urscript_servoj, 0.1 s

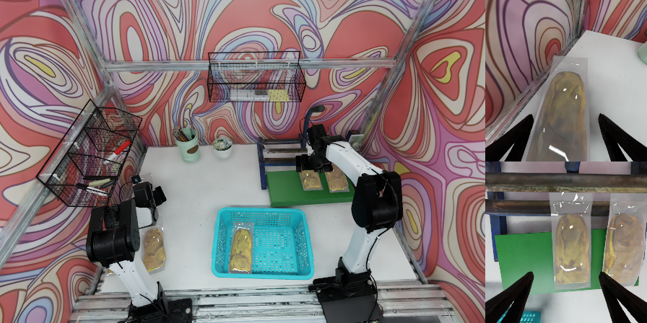R joints 3 104 87 -52 5 9, 421 -300 137, 35 -8 -93, -14 -99 3, 92. L joints 7 106 43 29 -13 -8, 441 399 49, 76 33 -57, 39 -92 0, 92. Camera -142 52 880, 65 -8 -75, -13 -99 -1
servoj([0.0540, 1.8186, 1.5116, -0.9081, 0.0786, 0.1558]) # right
rq_move(2) # right
servoj([0.1239, 1.8503, 0.7432, 0.5030, -0.2238, -0.1402]) # left
rq_move(0) # left

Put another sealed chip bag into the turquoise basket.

servoj([0.0149, 1.8544, 1.5203, -0.8638, 0.0251, 0.0985]) # right
rq_move(0) # right
